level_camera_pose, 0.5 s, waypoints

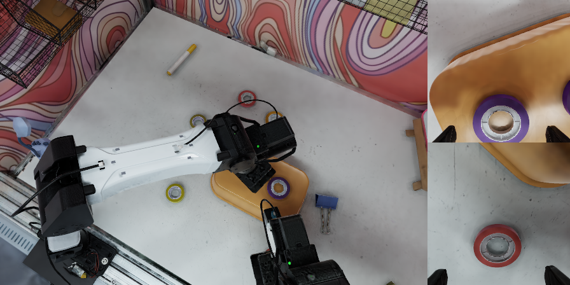R 136 690 -15, -2 99 11, 98 -1 22, 81. L 73 641 195, 19 97 17, 67 0 -74, 73. Camera 742, -1 93 37, 100 1 0
R534672246498599511598499522081 L518660299519597517567500426073

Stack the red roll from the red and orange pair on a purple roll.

R534672246498599511598499522082 L521656320526594522566500424082
